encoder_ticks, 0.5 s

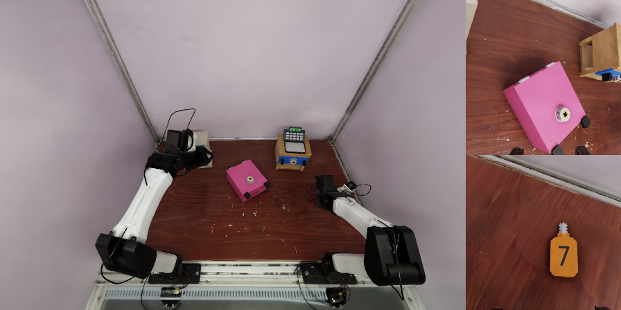R joints 4 76 37 -25 41 57, 278 -404 76, 35 -64 -68, -90 -44 -5, 57. L joints -12 80 85 -47 19 -30, 368 174 289, 61 -46 -65, -4 -83 55, 35. Camera -112 59 873, 64 1 -77, 0 -100 -2
2089,2909,2474,1769,2510,2696,57,1915,2959,3014,1512,2261,1712,35

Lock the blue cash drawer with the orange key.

2061,2938,2453,1780,2504,2687,58,1915,2959,3014,1512,2261,1712,36
